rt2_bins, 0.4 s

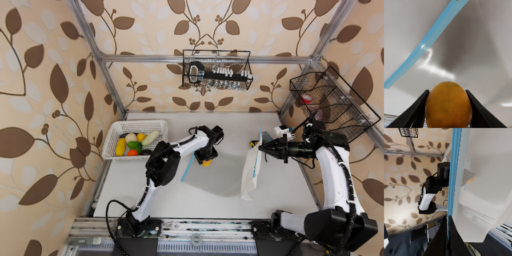R 238 -210 323, 30 86 -41, -15 -38 -91, 3. L 320 -5 65, 3 -4 -100, 45 -89 5, 62. Camera -123 62 889, 63 1 -78, 1 -100 0

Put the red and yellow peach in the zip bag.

0 128 128 128 128 128 128 255 128 128 115 128 128 128 92
